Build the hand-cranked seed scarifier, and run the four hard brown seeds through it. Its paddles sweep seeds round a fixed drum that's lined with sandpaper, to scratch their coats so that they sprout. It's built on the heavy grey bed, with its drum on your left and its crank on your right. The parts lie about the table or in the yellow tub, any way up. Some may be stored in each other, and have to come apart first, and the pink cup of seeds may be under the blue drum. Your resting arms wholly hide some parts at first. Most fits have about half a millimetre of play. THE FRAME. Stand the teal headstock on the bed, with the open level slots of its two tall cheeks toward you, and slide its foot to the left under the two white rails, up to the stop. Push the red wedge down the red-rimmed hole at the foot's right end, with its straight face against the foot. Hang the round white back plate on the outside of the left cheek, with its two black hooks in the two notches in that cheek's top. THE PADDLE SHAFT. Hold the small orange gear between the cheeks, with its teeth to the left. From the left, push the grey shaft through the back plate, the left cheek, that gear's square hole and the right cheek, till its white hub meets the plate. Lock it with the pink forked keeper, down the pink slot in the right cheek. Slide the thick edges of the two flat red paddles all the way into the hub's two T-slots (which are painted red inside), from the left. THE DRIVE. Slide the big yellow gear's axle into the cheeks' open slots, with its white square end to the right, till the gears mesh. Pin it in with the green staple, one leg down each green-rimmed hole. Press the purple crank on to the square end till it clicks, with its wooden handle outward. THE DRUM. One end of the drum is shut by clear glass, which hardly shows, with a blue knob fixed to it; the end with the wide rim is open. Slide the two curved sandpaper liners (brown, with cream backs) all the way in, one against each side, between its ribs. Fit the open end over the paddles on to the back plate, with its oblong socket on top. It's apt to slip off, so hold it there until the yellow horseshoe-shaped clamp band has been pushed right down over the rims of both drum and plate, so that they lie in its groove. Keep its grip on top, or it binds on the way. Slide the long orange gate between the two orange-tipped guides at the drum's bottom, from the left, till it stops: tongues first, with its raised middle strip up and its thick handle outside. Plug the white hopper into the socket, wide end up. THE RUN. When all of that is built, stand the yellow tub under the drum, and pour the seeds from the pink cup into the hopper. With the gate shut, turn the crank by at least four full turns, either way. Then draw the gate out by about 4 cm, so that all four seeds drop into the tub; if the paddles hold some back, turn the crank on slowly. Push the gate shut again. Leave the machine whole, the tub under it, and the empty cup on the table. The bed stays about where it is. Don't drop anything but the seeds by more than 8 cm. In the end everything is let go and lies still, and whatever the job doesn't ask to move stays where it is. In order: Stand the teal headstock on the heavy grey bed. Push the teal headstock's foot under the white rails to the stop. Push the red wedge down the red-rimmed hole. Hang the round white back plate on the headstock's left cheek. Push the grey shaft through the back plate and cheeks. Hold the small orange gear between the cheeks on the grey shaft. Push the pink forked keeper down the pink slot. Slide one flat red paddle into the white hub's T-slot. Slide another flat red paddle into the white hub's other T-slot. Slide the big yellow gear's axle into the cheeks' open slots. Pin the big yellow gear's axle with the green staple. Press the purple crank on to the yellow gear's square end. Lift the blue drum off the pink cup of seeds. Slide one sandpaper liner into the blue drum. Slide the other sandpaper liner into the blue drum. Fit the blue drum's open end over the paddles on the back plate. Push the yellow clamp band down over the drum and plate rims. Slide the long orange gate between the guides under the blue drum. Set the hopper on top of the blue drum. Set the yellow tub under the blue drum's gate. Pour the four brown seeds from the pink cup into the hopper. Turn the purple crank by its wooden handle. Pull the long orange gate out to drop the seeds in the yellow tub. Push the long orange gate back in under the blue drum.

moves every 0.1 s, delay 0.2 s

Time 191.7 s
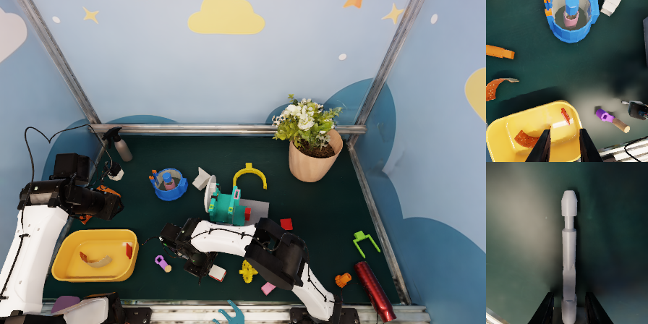C551 R472723317503600499542499591033 L409670343510590542597501474029

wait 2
R500500499500501500467
R499500499500500500467
R499500500500500500485
R499500500500500500488
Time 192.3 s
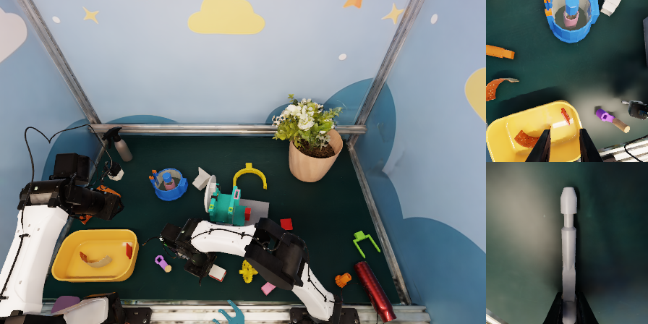C551 R472724317503600499542499591015 L409670343510590542597501474029

R499500500500500500488
R499500500500500500488
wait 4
R500488500 L506500498501504502500
R501477501 L513501496502508505500
R509465500499504502490 L517502494503512508500
R516456499498508503490 L520502492503515510500
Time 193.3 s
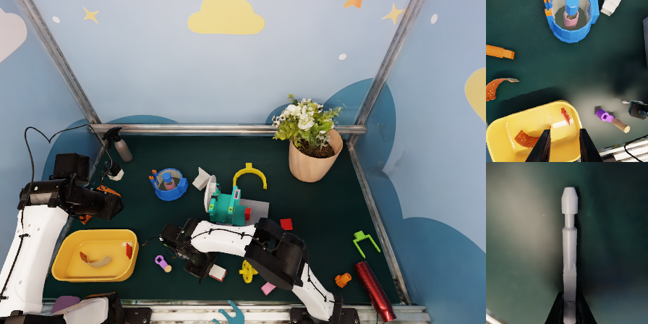C551 R472724317504600499543499591013 L409670343510590542597501474029

R522452498498510504490 L515502494504513510500
R527447496497512506490 L513502495504512510500
R532450496495514506490 L513503495505512510500
R535453494494515506490 L514502496505513510500
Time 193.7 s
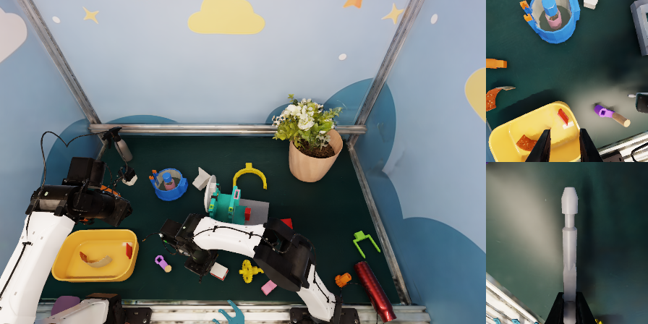C551 R475715316503600499547500588013 L417671341510590542591509460029

R526465494495511505490 L509501498505509508500
R526465493494512505490 L509500498505509508500
R527463493493514506490 L511501497505510509500
R531461494493516507490 L515501496505512510500
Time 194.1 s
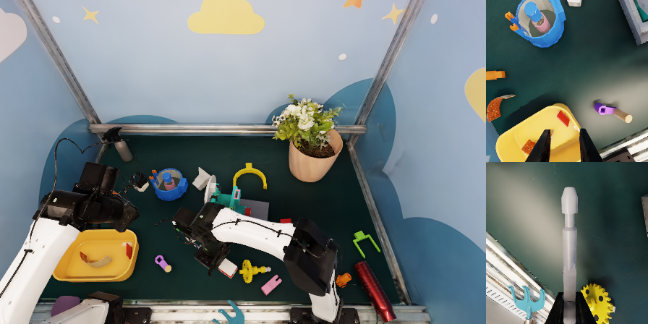C551 R483703316498600496557504582013 L422671339509590544584516449029

R533456496492519508490 L519502495507515511505
R533456497491521509490 L521502494508517513505
R531463499490523510490 L523502493509518514500
R528468500489524510490 L523501494510518514500
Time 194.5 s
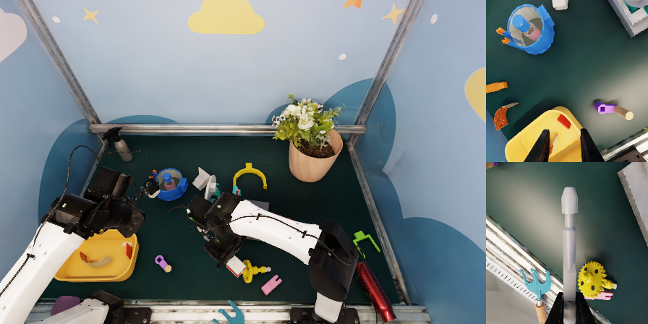C551 R489694316493599492567510573013 L427672337508589545576524439031

R525472500489524511490 L523501495511517514500
R522473501489523512490 L522501495512517514500
R522473501490523513490 L523500496512517513500
R521472502490523513490 L523500497513517513500
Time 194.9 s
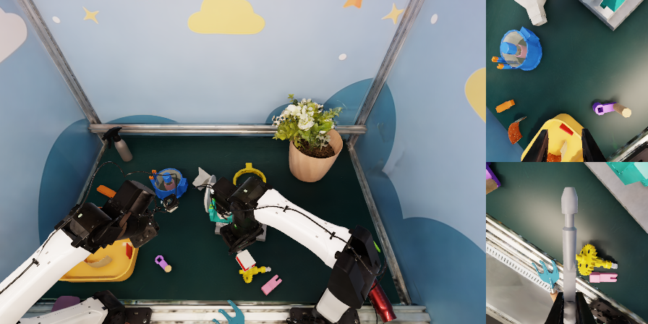C551 R499685319482597487583522551013 L438673333509586550554538425034

R518476503491523514490 L524499497513517513505
R514479505491523514490 L526501497514517513505
R507490509491522515490 L527502497514517513500
R500498514491522515490 L527502497514517513500
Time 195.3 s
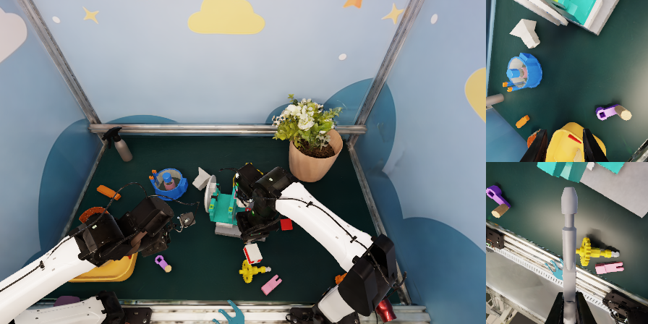C551 R506679323469594485590534526013 L447673329511582556531551420037

R492508520492522516490 L528501497514517512500
R486513527494522517490 L529500498515517512500
R483512527496519516490 L530501497516517511500
R483510527497516515490 L531501496516518511500
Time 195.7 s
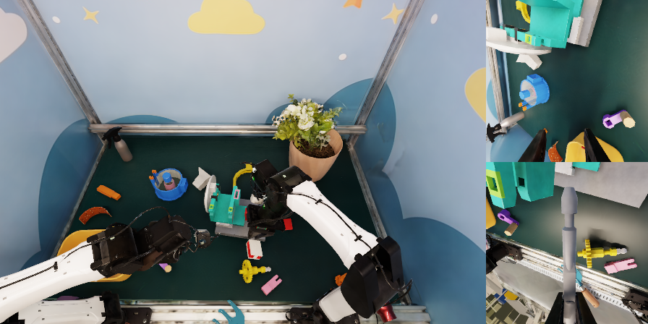C551 R508682327458589484591542501013 L457674326514577562507562422038

R486503520499510513490 L532500496517518511500
R490497513500506510490 L533499496517518510500
R493493507501503508490 L535499496518518509500
R495492504502501507490 L535499495518518509500
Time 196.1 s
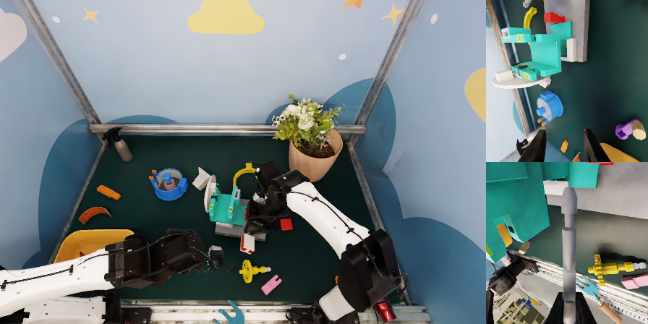C551 R506688333450585487586548485013 L466676323520572567487570429038

R496493503502501506490 L537499494518518509500
R497493502501501506490 L538498493519518508500
R498494501501500504490 L539498493519518507500
R499494500501500503490 L537498493519517506500
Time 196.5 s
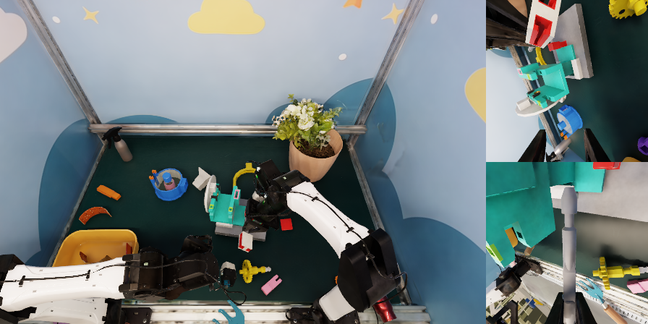C551 R504687334447584488584551484013 L478677319529563572465577447038

R500495499 L528496496515512504500
R500495500 L525495497513510503500
R501496500 L522495497512508502500
R501498500 L521497497511508502500
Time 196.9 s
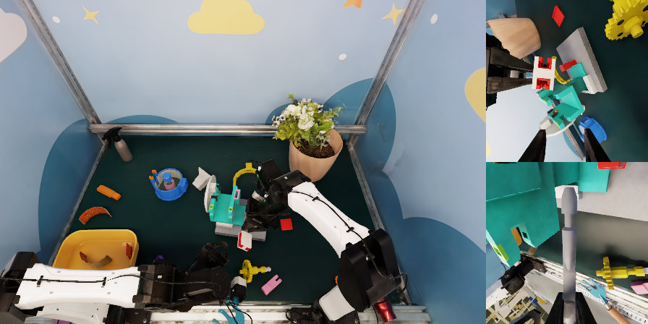C551 R504687335444582488583554483013 L488677316538555574451580465038

L518499496510507502500
L514499498508505501500
L512499498507504501500
L511499498507503501500
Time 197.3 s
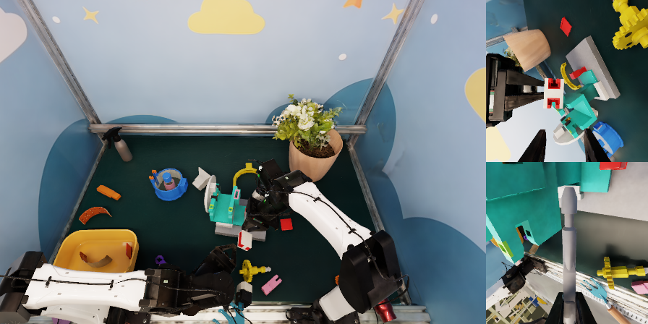C551 R504686335444582489582554483013 L494677315543550575447581476038

L511500497507503501500
L511501497507503501500
L509501498506503501500
L506501499505502500500
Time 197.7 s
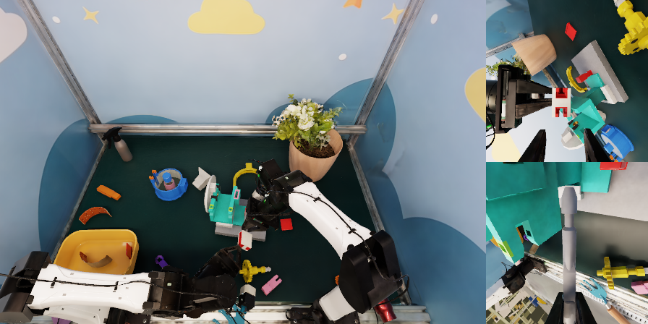C551 R504686335444582489582554483013 L497677314546547575445582482038

L504500500503501500500
L502500500
hold
hold
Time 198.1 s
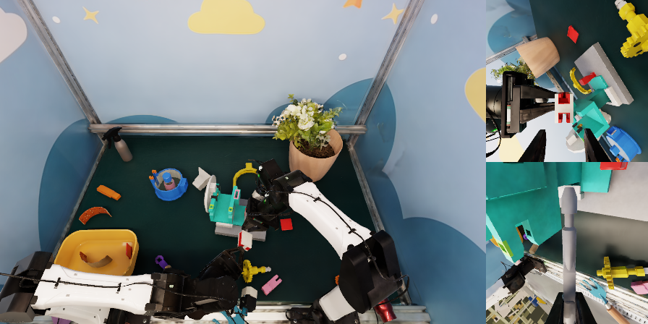C551 R504686334444582488582554484013 L498677314548546575444581486038

hold
hold
hold
hold
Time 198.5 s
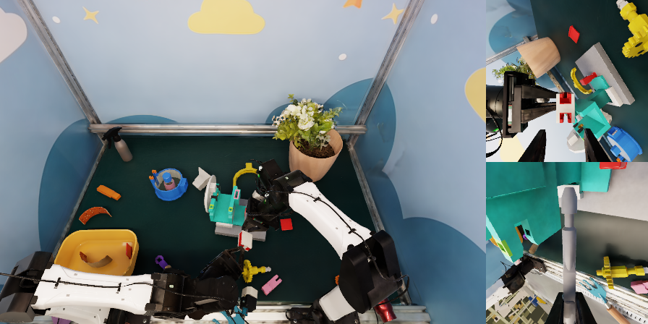C551 R504686334444582488582554483013 L499676314548545575444582487038

hold
hold
hold
hold
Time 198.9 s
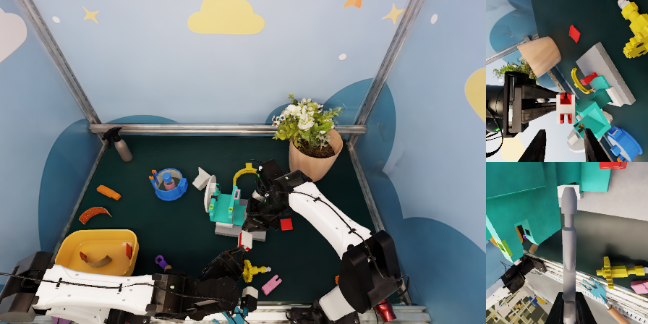C551 R504686334444582488582554483013 L499677314548545576444582487038

L503505508501500499500
L506508515502500499500
L506508515
L508506517502501498500
L510503514501502497500
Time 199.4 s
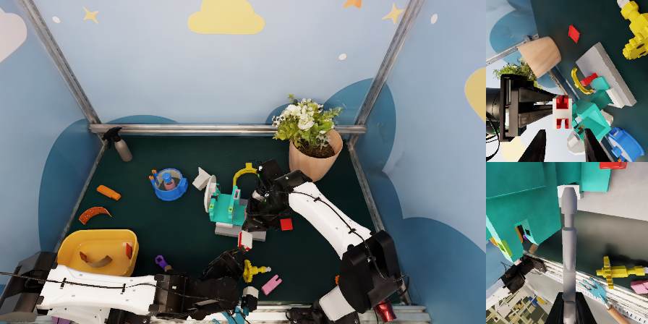C551 R504686334444582488582554483013 L499678315548544576444582488038

L510503513501502497500
L510503511500502497500
L508501508500502497500
L507501508499502498500
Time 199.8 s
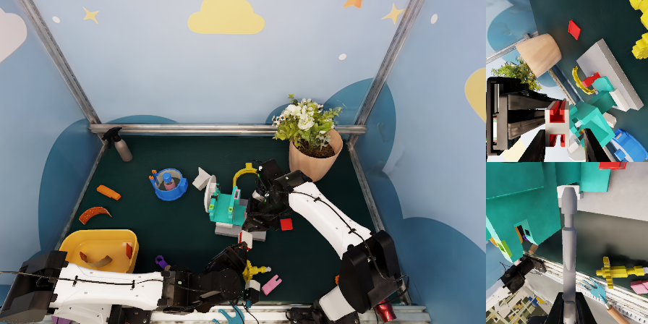C551 R504686334444582488582554483013 L501681320547541578444582490038

L507501508
L507502509
L508502509
L507500507
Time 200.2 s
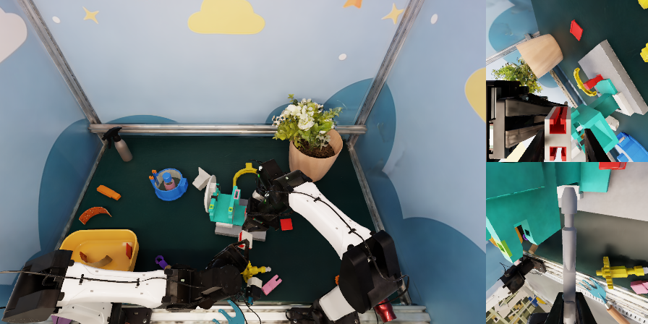C551 R504686334444582488582554483013 L502682322548541578444582491038

L506498505499502498500
L505496503499502497500
L504496503499501497500
L503498503
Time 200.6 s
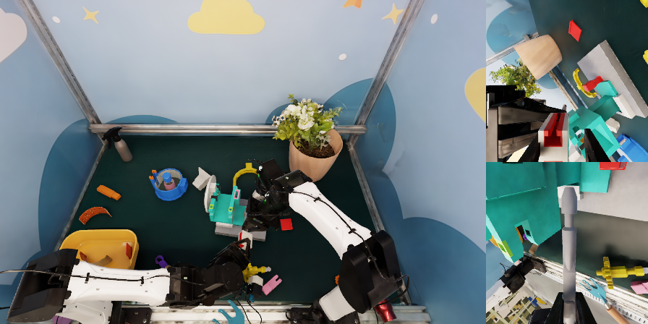C551 R504686334444582489582554484013 L503684323548541578443582491038

L502498503
L502499502
L502499501
L502499500
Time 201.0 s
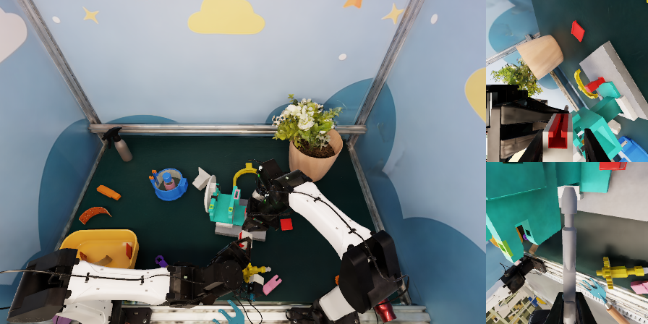C551 R504686335444582489582554484013 L504683324549541577445583491038

hold
hold
hold
hold
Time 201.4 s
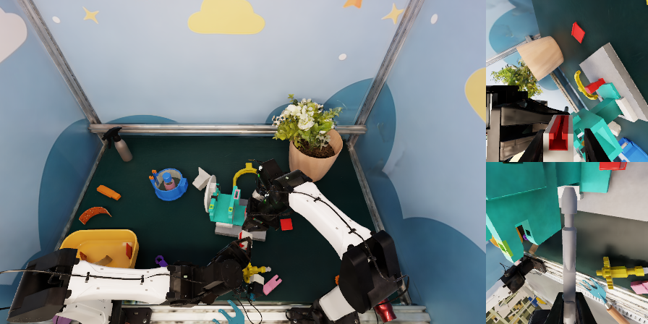C551 R504686335444582489582554484013 L504683324550541577445583491038

hold
hold
L501498501
L501498501
L501498500
L501498500
L501497500
L501498500
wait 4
L500500500500500500461
L500500500500500500461
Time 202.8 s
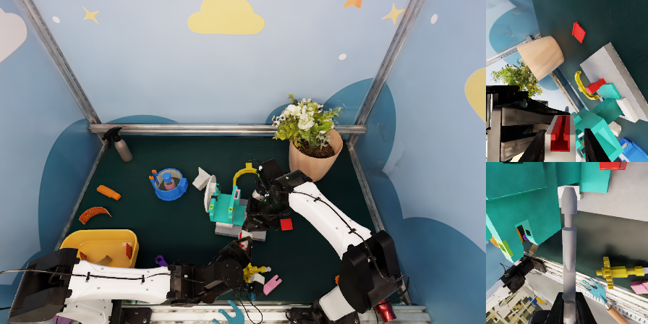C551 R504686335444582489582554484013 L504683324550541577445583491038

L499501500500500501478
L499501500500500501478
L499501500500500501478
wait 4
R500500499500500500514
R499500499500500500513
R500500499500500500511
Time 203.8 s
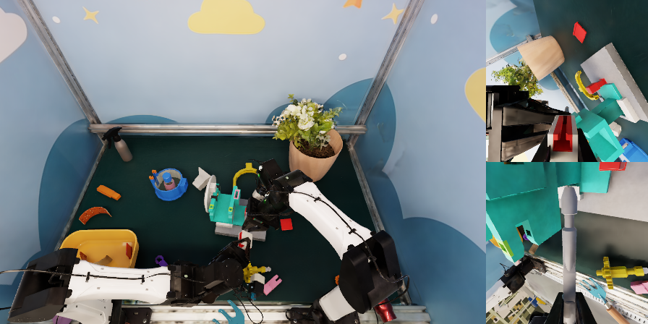C551 R504686335444582489582554484014 L504683324550540577446584491022

R500501500
hold
hold
R504494501
